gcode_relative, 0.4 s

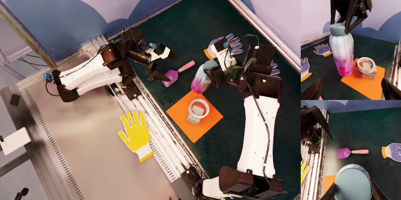R 258 61 276, 1 70 -72, 100 -5 -2, 51. L 154 159 227, 57 -80 -17, -82 -58 -1, 98. Camera -103 -73 898, 16 24 -96, 83 -56 0

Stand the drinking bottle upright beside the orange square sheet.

T1 G91 G1 X25.9 Y-40.0 Z-3.7 A0.0 B0.2 C-7.3 S10.3
T2 G91 G1 X-2.2 Y3.8 Z1.0 A-0.2 B-0.2 C0.0 S98.8
